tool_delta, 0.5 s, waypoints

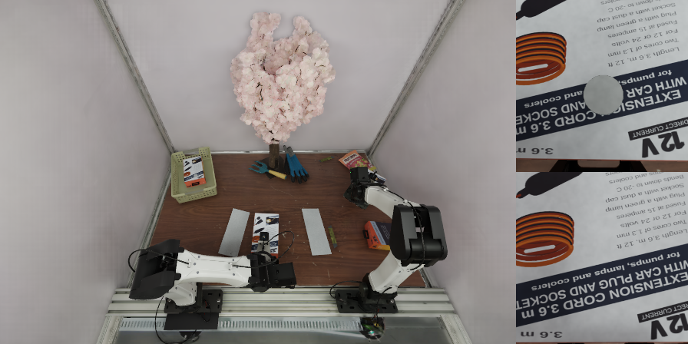R 436 814 511, 37 84 39, 72 1 -69, 39. L 7 801 241, 7 83 55, 100 -2 -9, 39. Camera 887, -2 77 64, 100 2 0

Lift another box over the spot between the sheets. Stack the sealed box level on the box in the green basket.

R464413383543501508497 L613406485509501494497
